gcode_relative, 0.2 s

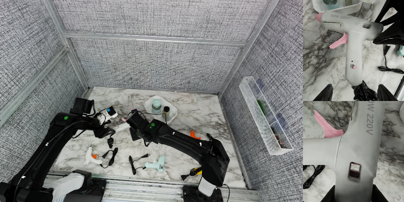R 258 60 181, 45 35 -82, 48 -87 -11, 41. L 241 189 243, 36 -53 -76, -84 -55 -1, 62. Camera -111 -30 879, 65 2 -76, 6 -100 2

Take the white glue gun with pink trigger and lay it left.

T1 G91 G1 X0.0 Y0.0 Z0.0 A0.0 B0.0 C0.0 S0.0
T2 G91 G1 X5.0 Y-6.0 Z-11.3 A0.2 B0.3 C0.3 S62.8
